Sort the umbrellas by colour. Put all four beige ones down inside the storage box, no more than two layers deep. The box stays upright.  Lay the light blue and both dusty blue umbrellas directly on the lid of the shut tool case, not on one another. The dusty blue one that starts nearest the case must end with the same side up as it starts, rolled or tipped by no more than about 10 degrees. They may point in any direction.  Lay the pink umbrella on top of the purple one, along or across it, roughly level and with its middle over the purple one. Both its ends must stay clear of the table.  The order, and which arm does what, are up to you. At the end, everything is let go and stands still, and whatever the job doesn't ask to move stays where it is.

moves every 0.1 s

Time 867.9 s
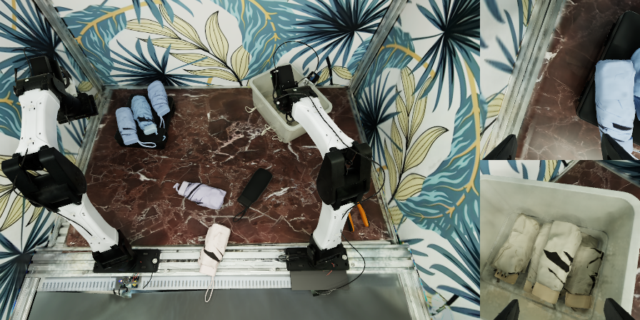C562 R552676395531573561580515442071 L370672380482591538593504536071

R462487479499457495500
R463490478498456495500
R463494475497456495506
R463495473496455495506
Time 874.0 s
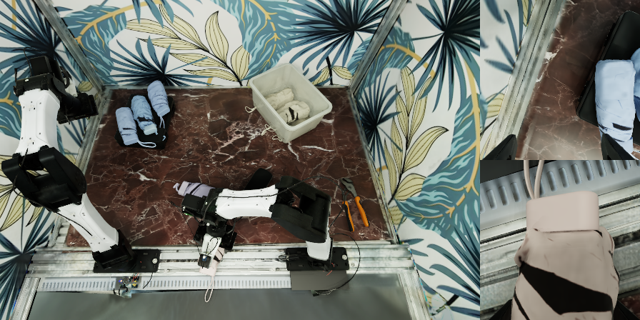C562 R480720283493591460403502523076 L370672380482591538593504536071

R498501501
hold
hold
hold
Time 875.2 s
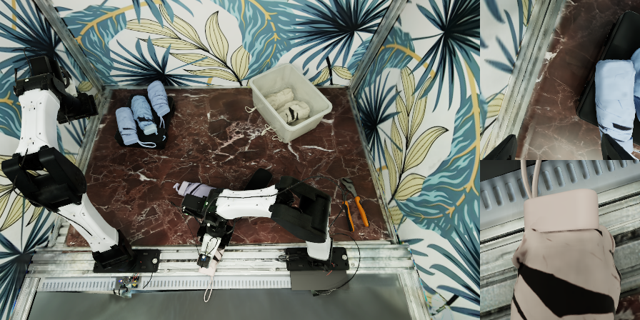C562 R480720283492591460403502524035 L370672380482591538593504536071

R500500500500500500467
R500500500500500500467
R500499500500500500467
R500482500
R500466500
R500450501500504500490
R496438502501509502490
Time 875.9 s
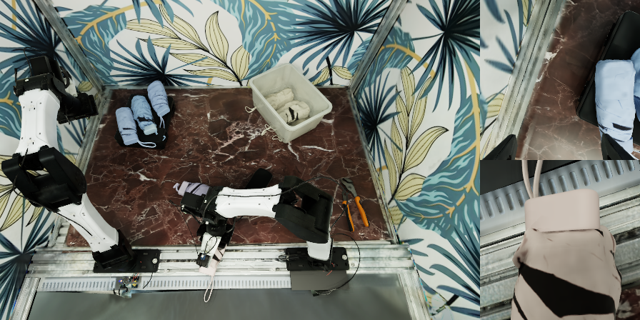C562 R480714283493591459404504526035 L370672380482591538593504536071

R496440502501520504490
R499450501500530503490
R499464503499538501490
R497475505498541500490
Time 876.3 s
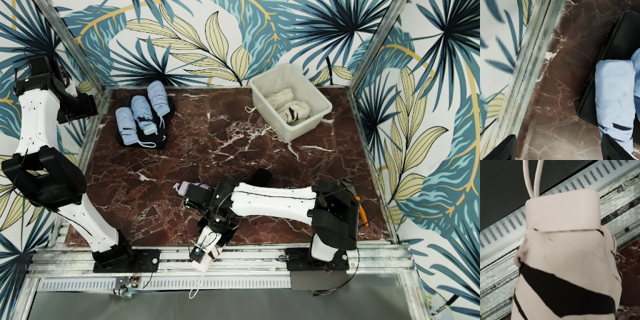C562 R481700283481591463414502551034 L370672380482591538593504536071

R491482513499544501490
R484483520501545503490
R479483529502546505490
R475482535502546507490
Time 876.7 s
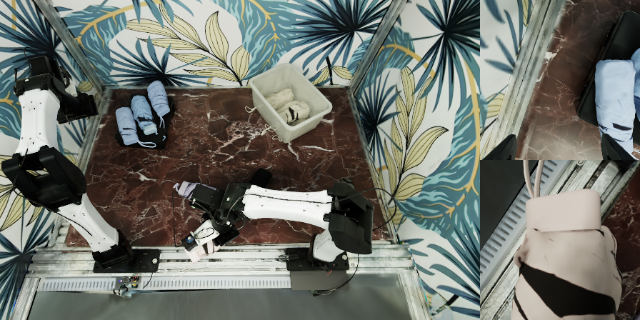C562 R481699287471592473442506581034 L370672380482591538593504536071

R473484539503546508490
R472485542503546508490
R473485544504547508490
R473485545504547508490
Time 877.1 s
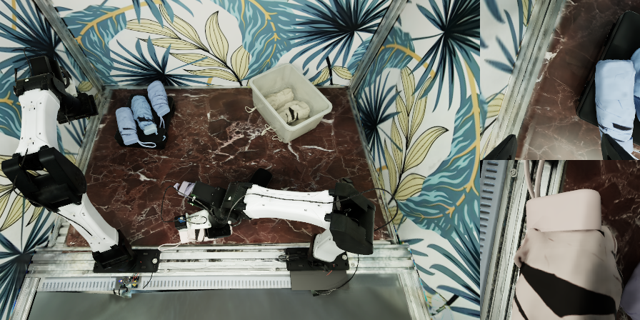C562 R477699296463592488480505598034 L370672380482591538593504536071

R472485545505548508490
R471486545505548509490
R470484544505548509490
R471481543505548509490
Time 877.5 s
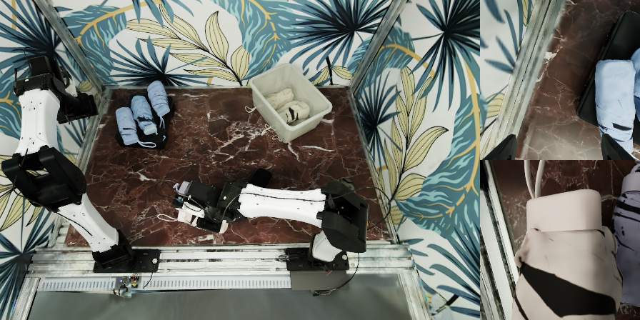C562 R475700304464593505524504597034 L370672380482591538593504536071

R471479540505548509490
R473480538506548509490
R478482535505548507490
R482484535505548506490
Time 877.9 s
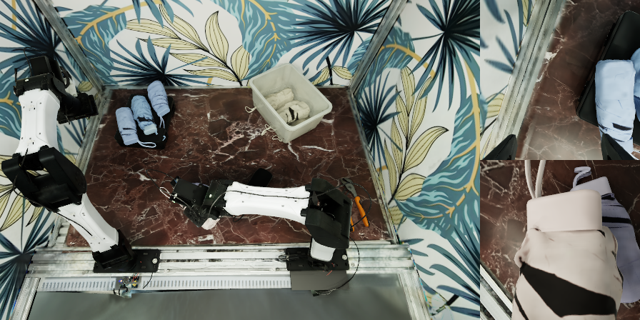C562 R470699311469593520563504578034 L370672380482591538593504536071

R484484535505548505490
R485484535506548505490
R487485534506548504490
R489486533506547503490
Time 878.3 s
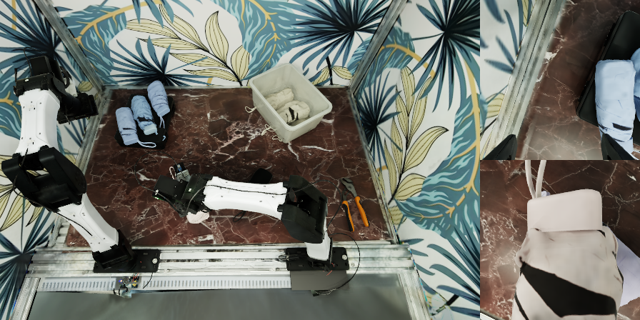C562 R465699317480593531590504544034 L370672380482591538593504536071

R492487532506547502490
R495487532506547502490
R498489530506546501490
R501492529506545500490
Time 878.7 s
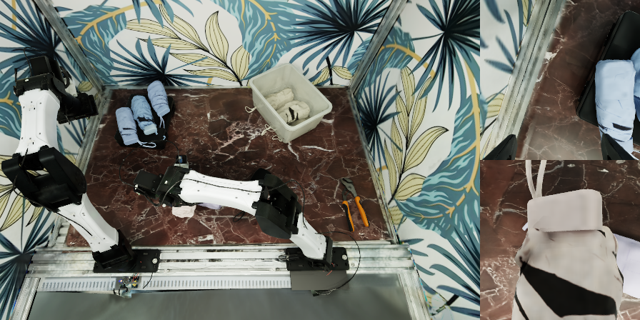C562 R459698321494594535600506503034 L370672380482591538593504536071

R501498528506537498490
R501504530506529497490
R502508526507519497490
R501509523507511497490
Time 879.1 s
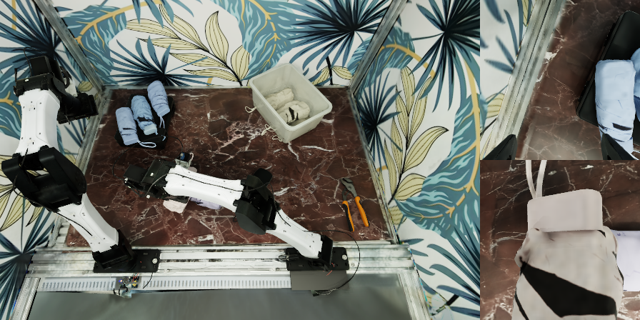C562 R456703326504594534597505476034 L370672380482591538593504536071

R503502518508506497490
R501494517508503499490
R501489516509502500490
R501488516509502500490
